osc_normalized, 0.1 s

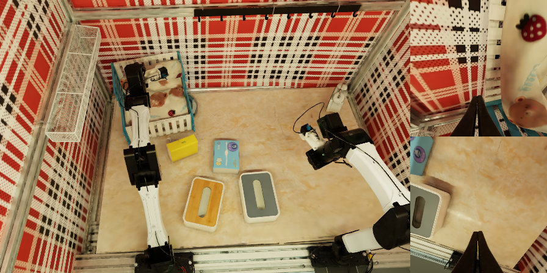R 297 -231 167, 21 10 -97, 42 -91 0, 0. L 710 405 246, 97 14 -21, -20 -4 -98, 0. Camera -144 172 1107, 51 -2 -86, -5 -100 0

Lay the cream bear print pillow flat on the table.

[0.000, 0.000, 0.000, 0.000, 0.000, 0.000, 1.00, 0.034, 0.008, -0.018, 0.000, -0.007, 0.001, 1.00]
